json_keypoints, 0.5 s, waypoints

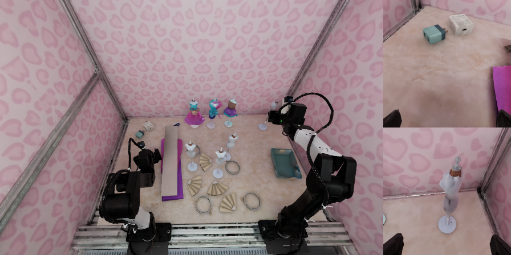R 521 -392 227, 88 -13 -46, -15 -99 -1, 85. L 385 358 74, 84 26 -47, 34 -94 8, 93. Camera -105 90 878, 64 1 -77, -2 -100 -2
{"right": {"points": [415.6, -376.6, 282.4, 528.7, -340.0, 227.2, 513.0, -444.0, 226.3]}, "left": {"points": [283.9, 326.3, 129.7, 404.3, 305.0, 78.2, 366.3, 411.3, 69.6]}}

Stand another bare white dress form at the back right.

{"right": {"points": [263.1, -275.5, 294.1, 346.7, -191.2, 238.4, 380.5, -291.1, 237.8]}, "left": {"points": [284.1, 326.4, 129.9, 404.5, 305.0, 78.4, 366.4, 411.3, 69.8]}}
